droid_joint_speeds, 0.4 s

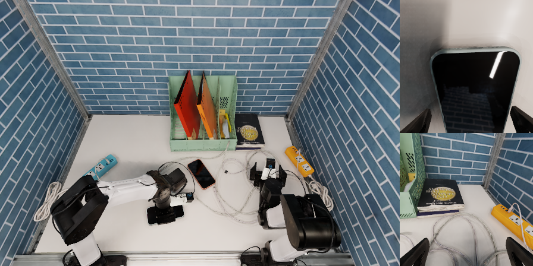R joints 1 89 9 70 16 -6, 348 -347 116, 95 -26 -17, -23 -96 15, 90. L joints -48 103 60 -47 0 28, 200 80 21, 0 0 -100, -97 -23 0, 90. Camera -115 -45 905, 63 -2 -77, -1 -100 1

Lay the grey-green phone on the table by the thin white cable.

[0.00, 0.00, 0.00, 0.00, 0.00, 0.00, 0.00, 0.00, 0.00, 0.00, 0.00, 0.00, 0.00, 0.00]
